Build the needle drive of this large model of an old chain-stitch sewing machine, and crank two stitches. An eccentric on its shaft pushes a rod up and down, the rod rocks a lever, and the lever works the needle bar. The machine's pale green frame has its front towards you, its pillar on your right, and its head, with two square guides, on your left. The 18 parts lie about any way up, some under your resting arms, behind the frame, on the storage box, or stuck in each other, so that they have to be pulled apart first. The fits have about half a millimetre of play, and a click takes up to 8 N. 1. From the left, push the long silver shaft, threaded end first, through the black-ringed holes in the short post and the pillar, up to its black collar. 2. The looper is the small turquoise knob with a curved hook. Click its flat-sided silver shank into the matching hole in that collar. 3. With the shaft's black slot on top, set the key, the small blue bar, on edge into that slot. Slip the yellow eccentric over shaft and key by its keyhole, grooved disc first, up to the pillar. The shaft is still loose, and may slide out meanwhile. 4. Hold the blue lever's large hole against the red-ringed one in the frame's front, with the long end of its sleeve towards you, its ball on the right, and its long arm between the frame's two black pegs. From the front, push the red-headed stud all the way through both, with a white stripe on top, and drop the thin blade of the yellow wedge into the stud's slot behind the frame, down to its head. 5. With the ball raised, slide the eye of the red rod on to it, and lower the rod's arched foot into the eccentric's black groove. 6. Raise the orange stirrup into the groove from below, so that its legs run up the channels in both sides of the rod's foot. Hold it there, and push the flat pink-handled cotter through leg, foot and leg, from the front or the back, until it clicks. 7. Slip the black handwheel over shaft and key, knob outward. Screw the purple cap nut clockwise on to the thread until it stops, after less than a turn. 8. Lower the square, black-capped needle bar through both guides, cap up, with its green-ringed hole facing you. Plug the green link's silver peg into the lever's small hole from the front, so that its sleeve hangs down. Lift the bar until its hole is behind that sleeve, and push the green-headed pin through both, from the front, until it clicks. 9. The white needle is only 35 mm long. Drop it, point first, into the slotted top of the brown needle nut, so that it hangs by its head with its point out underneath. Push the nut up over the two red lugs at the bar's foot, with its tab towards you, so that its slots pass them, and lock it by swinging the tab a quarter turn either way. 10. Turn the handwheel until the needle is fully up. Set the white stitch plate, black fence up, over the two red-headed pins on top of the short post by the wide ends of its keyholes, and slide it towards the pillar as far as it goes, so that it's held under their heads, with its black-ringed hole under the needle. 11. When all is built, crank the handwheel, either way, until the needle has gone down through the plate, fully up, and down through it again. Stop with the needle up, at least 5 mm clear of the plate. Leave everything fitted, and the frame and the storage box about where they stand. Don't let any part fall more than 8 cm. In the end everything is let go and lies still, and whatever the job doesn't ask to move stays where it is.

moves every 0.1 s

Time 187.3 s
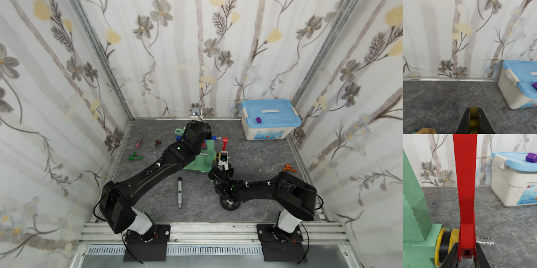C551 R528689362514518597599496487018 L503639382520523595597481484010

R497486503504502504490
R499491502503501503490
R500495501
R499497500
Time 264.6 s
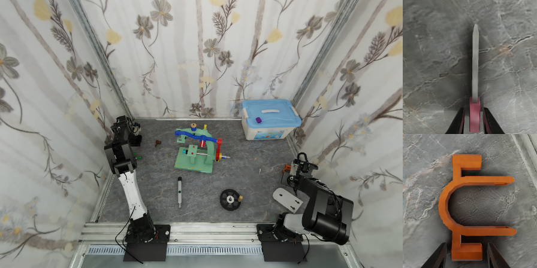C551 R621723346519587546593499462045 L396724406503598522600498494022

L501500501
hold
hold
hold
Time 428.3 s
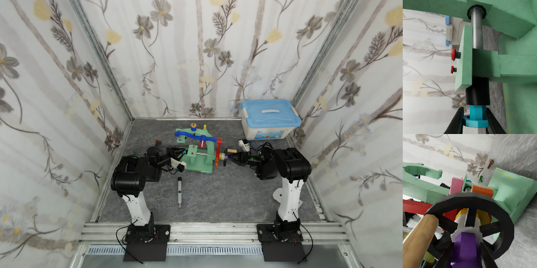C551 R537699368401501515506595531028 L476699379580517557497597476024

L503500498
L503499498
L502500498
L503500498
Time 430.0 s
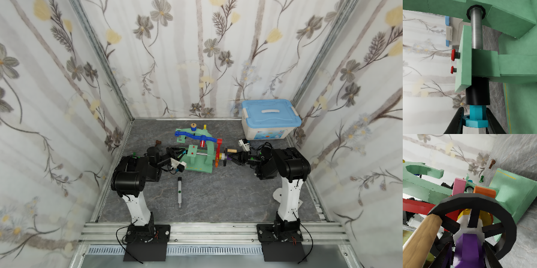C551 R537698368401500514505594532034 L476699379580517557497597477024

R500502499 L502500498
R500502499 L503500498
R500502499 L503500498
R500502499 L502500498
R500502499 L502500498
R500502499 L502500498
R500502499 L503500498
R500502499 L503500498
R505501498 L502500498
R509500499500500500500 L502500498
R512499499 L503500498
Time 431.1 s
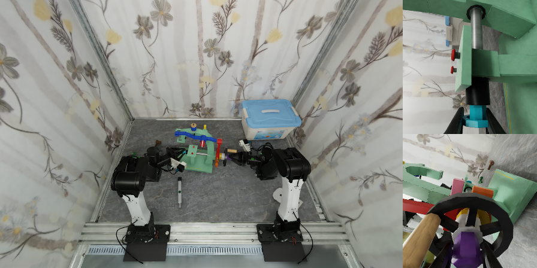C551 R539699369401500516505595532034 L476699379580517557497597477024

R510498499 L503500498
R508498497 L503500498
R507498495 L502500498
R509498496 L502500498
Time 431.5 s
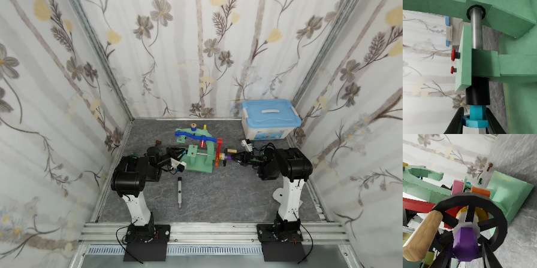C551 R541699369402500517506595532034 L476699379580517557497597477024

R510498496 L503500498
R508498496 L503500498
R505498496 L503500498
R502498496 L502500498
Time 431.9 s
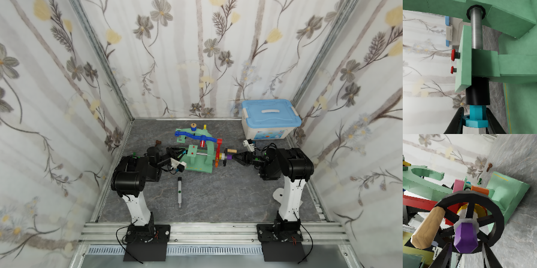C551 R544699369402500517506594533034 L476699379580517557497597477024

R501498497 L502500498
R501498497 L502500498
R501498497 L502500498
R501498498 L503500498
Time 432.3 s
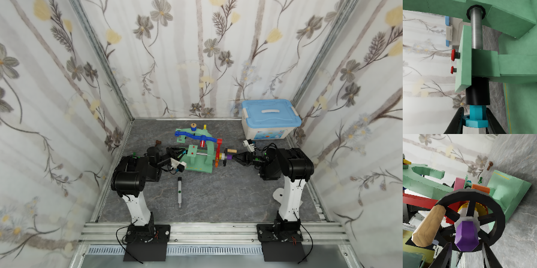C551 R544699368401500516505594533034 L476699379580517557497597477024

R501498499 L503500498
L502500498
L502500498
L503500498
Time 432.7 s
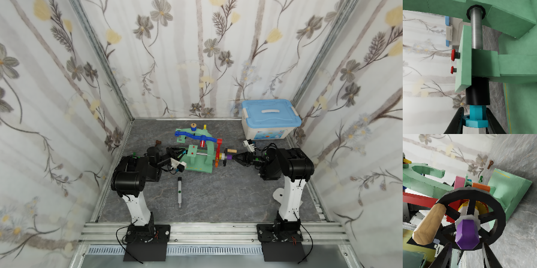C551 R544699368401500515505595532034 L476699379580517557497597477024

L502500498
L503500498
L503500498
L502500498
L502500498
L502500498
L503500498500501499519
L503500498499501499519
L502500499500501500514
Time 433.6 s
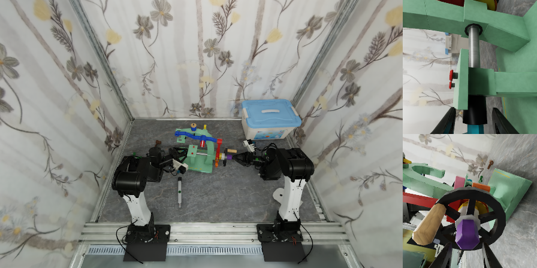C551 R544699368401500515505595532034 L481699376584516551496597476041

L489499507500495500500
L484499511500493500500
L485499511501493501500
L488499509501494501500
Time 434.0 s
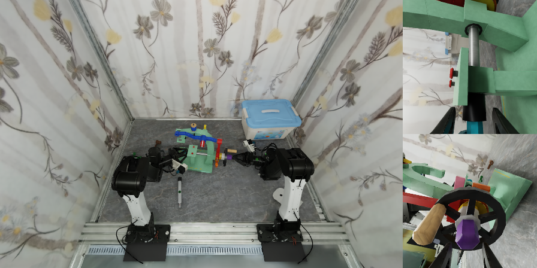C551 R544699368401500515505595532034 L479700377584516552496597476041

L494499507501495501500
L496498506501496500500
L497498504
L499498503
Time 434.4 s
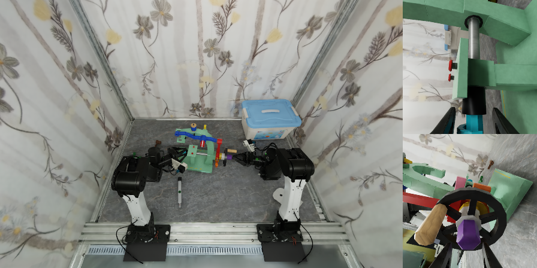C551 R544698368401500515505595532034 L478700378582517555496597475041

L499498502
L500498501
hold
hold
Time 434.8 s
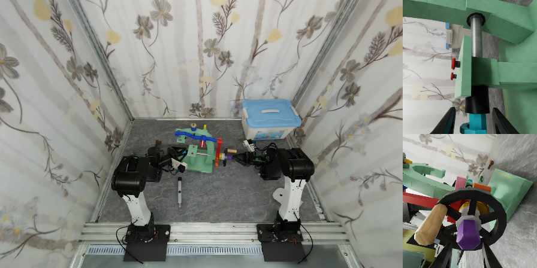C551 R544698368401500515505595532034 L478699378582516556497597476041

hold
hold
hold
hold
R512500498 L492500493
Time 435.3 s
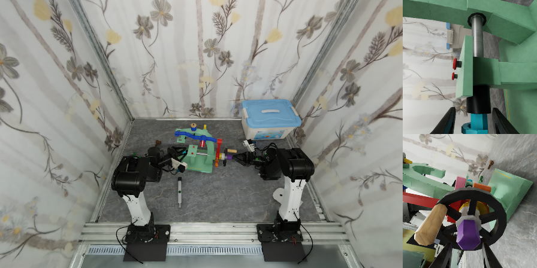C551 R544698368401500515505595532034 L478699378581516556497597477041

R524500496501501499500 L483498487
R518488489501502498500 L482497485498498498500
R503477479501503497500 L487493485498496496500
R489471474501502496500 L494491488497495494500
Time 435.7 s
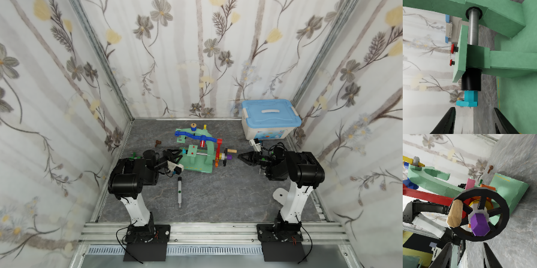C551 R550691365402501519508593536034 L472700375579517559500596472041

R481474475498503497500 L495491491496492492500
R479481480493505498500 L493489497497489491500
R478486481489507500500 L493489499497487491500
R485494489490506500500 L496488501499490493500
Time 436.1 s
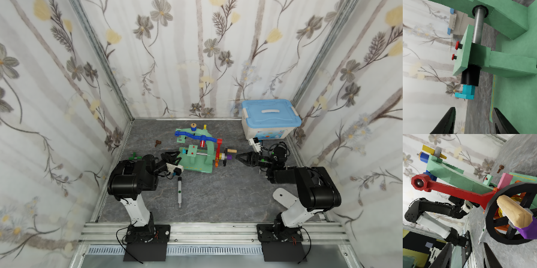C551 R543680357402502521510592539034 L470701373574515566511594466041

R484491491489506501500 L497489500498489493500
R482486492488506502500 L497489500498488492500
R477479486488506503500 L498490497497487491500
R484486490490505503500 L498490499499490493500
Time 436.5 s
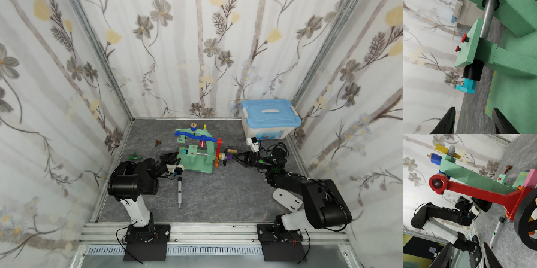C551 R537671352403500524509593536034 L469701372567514573521590463041

R484487494489505503500 L497489500499490493500
R482489497486506503500 L497488500499489492500
R475481493486505504500 L498490497497487491500
R482483497490504503500 L499490498499490493500
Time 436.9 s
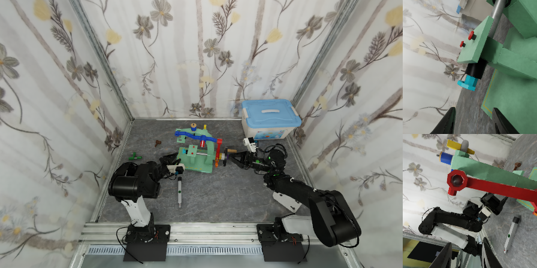C551 R531664348403498526506595529034 L469701371561514578531586460041

R482480502490505503500 L498490499498489493500
R479479506489506503500 L497491499498488492500
R472472502490505504500 L499492496496488490500
R480478503493504503500 L498493498498491492500
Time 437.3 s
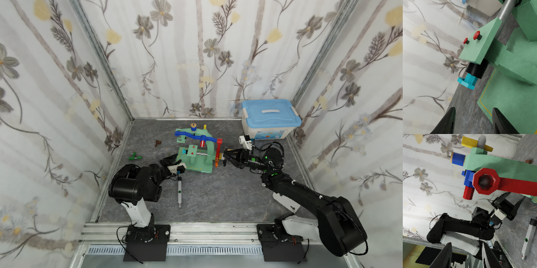C551 R524656347404496527503597524034 L469701369554515583541581459041

R482478505492505503500 L497492499498490492500
R479478505490505503500 L497491499498488491500
R473470501490504504500 L499492496496488490500
R480475501493504504500 L498491498498490492500
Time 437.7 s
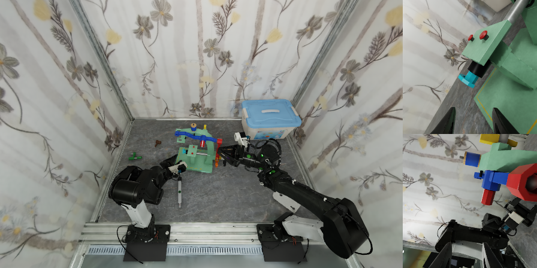C551 R517647346405494529499598518034 L469700369547515587551576460041

R482475502493505504500 L496493499497489491500
R480476501492505504500 L496498497495488491500
R474468499492504504500 L498500495493487490500
R481475501494504503500 L497498497495490493500
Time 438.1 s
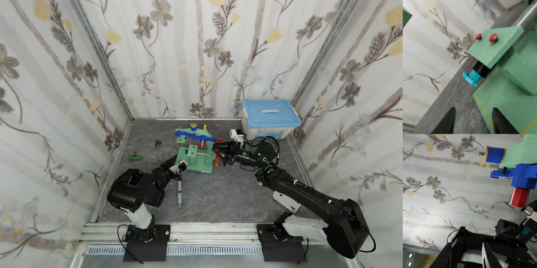C551 R511638344405491531495599515034 L469700368540515591561569461041

R482477502493505503500 L495499498495489492500
R480480501491505502500 L495502497493489491500
R474472497491504503500 L498503494492488490500
R480479501493503503500 L498501495494491492500
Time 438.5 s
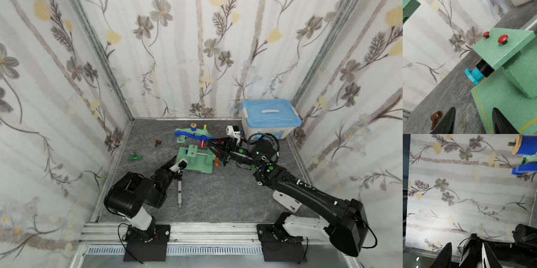C551 R505627341406487533490599512034 L469700367533518593570561464042

R481485504492504502500 L496502495492489490500
R480491505490504501500 L495505494489486488500
R481495503492503500500 L498504492487484485500
R488498504494502500500 L497505492486483483500
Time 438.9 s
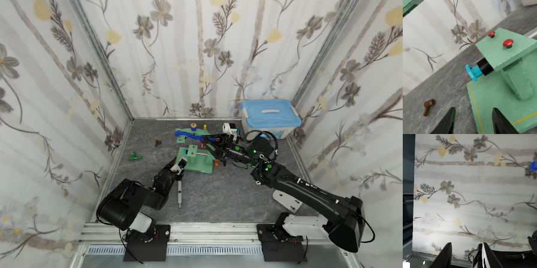C551 R501621340407486535488599507034 L470700364525523594581548466042

R493505507496503499500 L495507494485482483500
R493507506496502498500 L494507495484482483500
R493505505497501499500 L495507495483482483500
R493504504 L495506494483483483500
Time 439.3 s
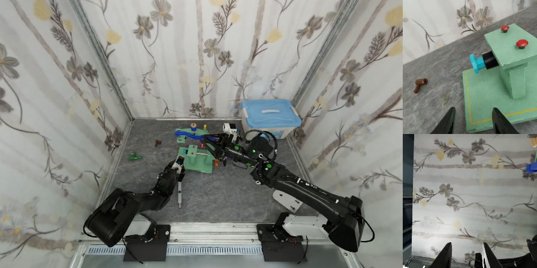C551 R501622341408488537489599505034 L470701363516533593592528474042

R494503503 L495508492482484483500
R496502501 L495510490481485483500
L496510489480486484500
R499498500 L498509489480488484500
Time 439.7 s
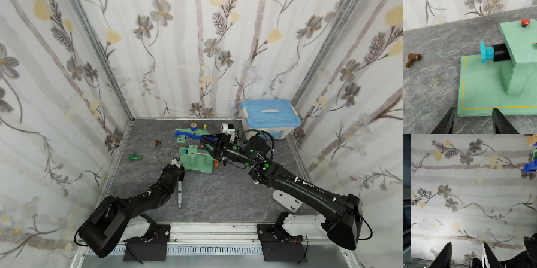C551 R500623342408489537489599503034 L469703361510547588599507485042

L498508489479489484500
L499508488478490484500
L500508487477493485500
L499508487475494486500
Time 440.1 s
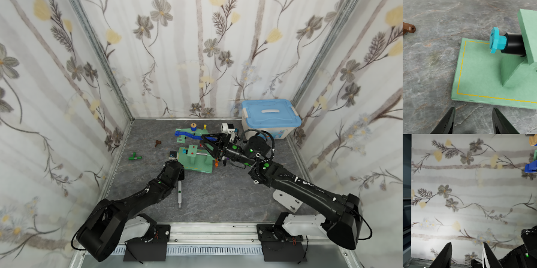C551 R500623342408489537489599503034 L468705359510562578599489495042

L501507485474497488500
L503506484474498489500
L504507483474501493500
L504508482475502496500
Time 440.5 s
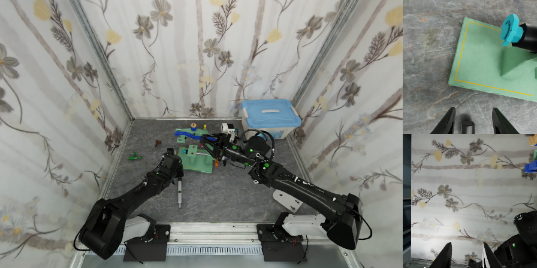C551 R500623342408489537489599503034 L468705357515577562598478503042

L504507482476503498500
L503505483477503498500
L502503483478503501500
L502503483479503503500
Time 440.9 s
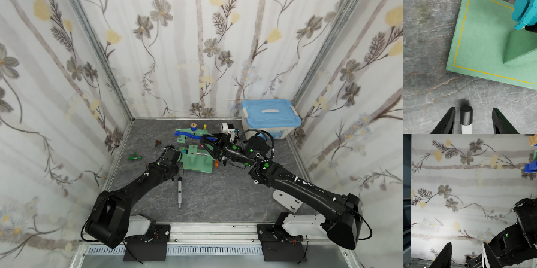C551 R500623342408489537489599503034 L469707354517588545597478507042

L502502483479504504500
L501502482479504505500
L500502482479503506500
L499502482479503508500
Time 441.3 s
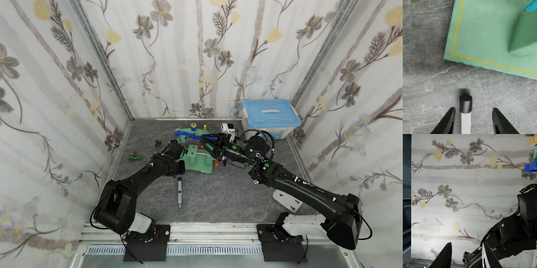C551 R500623342408489537489599503034 L470708352513595528598484509042

L498503482478503510500
L498504482478503512500
L497506483482502510500
L497507483486502508500
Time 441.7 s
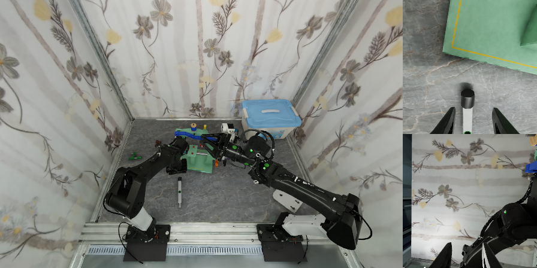C551 R500623342408488537489599504034 L471710351506599511599493511042

L496506484490502506500
L497505489492502505500
L498501492494502504500
L499499494496502503500
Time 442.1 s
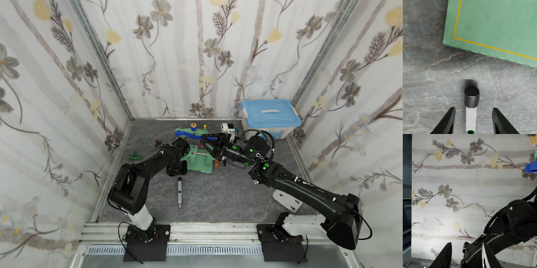C551 R500623342408488537489599504034 L470713350503600505599496511042

L499496494497502503500
L499496494497502503500
L499496494498502503500
L499496494498502503500
